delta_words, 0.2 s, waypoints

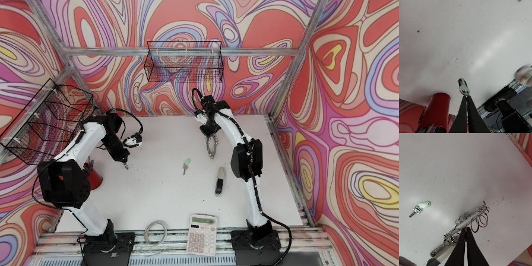R 50 729 590, -11 97 23, 76 -7 64, 2. L -349 720 426, 9 99 -7, 66 -11 -75, 1. Camera 873, 0 77 63, 100 0 0

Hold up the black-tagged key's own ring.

R left 29 down 33 away 13 cw 2 tipright 1 close 2 L left 3 up 8 away 7 tipaway 6 ccw 10 tipleft 2 close 1
